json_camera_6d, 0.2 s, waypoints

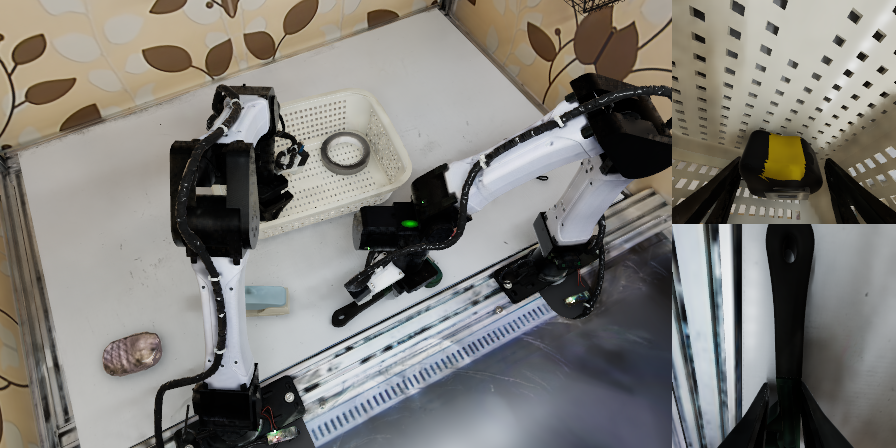R 103 109 858, -14 59 79, -56 -71 42, 29. L -153 -40 933, -13 60 79, 68 63 -37, 81. Camera 811, 0 -51 -86
{"right": {"position": [0.103, 0.109, 0.858], "rotation": [-0.813, 0.388, -0.435, -0.565, -0.708, 0.423], "gripper": 0.029}, "left": {"position": [-0.153, -0.040, 0.933], "rotation": [0.718, -0.493, 0.491, 0.684, 0.628, -0.371], "gripper": 0.081}}

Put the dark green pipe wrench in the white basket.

{"right": {"position": [0.102, 0.095, 0.839], "rotation": [-0.811, 0.389, -0.436, -0.565, -0.714, 0.414], "gripper": 0.012}, "left": {"position": [-0.153, -0.064, 0.891], "rotation": [0.711, -0.512, 0.483, 0.692, 0.631, -0.350], "gripper": 0.082}}
